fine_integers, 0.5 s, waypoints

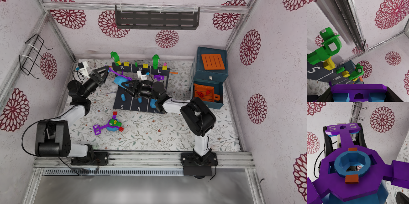R 327 105 254, 20 98 9, 29 3 -96, 93. L 396 200 310, 75 -64 17, -40 -23 89, 64. Camera -150 -33 972, 48 -1 -88, 0 -100 2
32684,10485,25443,-14882,-588,-3858,9308,39587,20031,30968,14628,3068,10793,6359

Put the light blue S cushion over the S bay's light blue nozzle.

32618,10427,25765,-14757,-682,-3898,2415,39534,20004,30838,14633,3102,10699,2222
